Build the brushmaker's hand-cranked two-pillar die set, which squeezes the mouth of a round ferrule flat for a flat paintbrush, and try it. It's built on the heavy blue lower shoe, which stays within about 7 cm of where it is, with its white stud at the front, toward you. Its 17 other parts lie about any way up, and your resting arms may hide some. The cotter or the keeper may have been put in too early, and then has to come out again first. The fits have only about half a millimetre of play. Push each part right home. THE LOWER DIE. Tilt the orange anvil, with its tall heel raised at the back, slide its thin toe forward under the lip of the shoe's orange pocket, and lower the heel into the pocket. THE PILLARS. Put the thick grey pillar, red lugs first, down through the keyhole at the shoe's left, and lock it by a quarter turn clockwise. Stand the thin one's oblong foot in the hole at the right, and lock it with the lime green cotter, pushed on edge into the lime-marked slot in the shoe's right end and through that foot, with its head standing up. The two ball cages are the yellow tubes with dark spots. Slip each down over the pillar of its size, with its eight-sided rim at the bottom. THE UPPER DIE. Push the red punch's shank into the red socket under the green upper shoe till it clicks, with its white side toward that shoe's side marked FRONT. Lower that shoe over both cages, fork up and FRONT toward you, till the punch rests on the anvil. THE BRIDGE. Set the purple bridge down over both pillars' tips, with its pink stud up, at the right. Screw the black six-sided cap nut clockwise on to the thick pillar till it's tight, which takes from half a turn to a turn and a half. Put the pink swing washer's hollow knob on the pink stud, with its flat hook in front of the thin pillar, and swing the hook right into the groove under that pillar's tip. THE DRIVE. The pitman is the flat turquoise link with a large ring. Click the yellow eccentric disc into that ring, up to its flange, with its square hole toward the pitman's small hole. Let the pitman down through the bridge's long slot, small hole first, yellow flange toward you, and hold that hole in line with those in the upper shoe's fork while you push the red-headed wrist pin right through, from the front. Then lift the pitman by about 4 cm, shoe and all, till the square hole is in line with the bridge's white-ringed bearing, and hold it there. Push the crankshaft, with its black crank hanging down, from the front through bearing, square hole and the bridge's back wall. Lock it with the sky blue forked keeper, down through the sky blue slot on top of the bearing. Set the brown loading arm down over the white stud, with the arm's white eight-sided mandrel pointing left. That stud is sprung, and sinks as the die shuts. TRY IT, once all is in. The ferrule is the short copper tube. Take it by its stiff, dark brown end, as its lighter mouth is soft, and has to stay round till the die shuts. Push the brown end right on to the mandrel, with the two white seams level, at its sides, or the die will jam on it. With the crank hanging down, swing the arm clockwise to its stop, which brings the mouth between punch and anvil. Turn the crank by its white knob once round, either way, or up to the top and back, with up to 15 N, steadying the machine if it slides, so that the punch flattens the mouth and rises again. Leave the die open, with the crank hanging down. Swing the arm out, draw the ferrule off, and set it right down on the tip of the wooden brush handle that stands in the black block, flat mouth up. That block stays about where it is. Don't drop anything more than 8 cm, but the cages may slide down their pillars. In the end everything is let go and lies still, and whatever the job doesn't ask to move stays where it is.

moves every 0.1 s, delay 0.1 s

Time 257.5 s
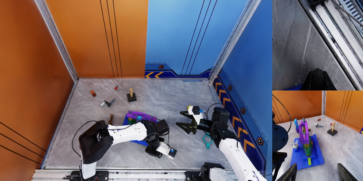C549 R556669345415525546547500588068 L534704309538589475450497414021

L508425546506452497490
L504425547505451495490
L498427546504450492490
L494427544503450490490
L487428542502449488490
